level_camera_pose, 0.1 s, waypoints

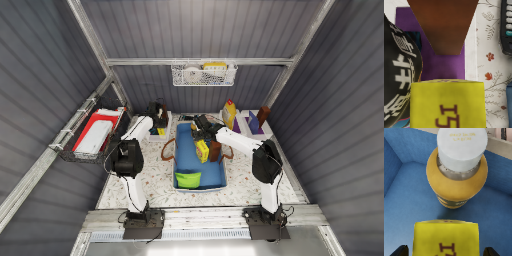R 38 665 495, -23 79 57, 93 0 37, 63. L -222 661 574, -1 84 54, 100 2 -1, 35. Camera 797, -1 77 63, 100 1 0
R509666374477579557593500537063 L445665393499584554600502499035

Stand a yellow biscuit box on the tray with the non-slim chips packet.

R509666374477579557592500538056 L445665393498584554600503499061
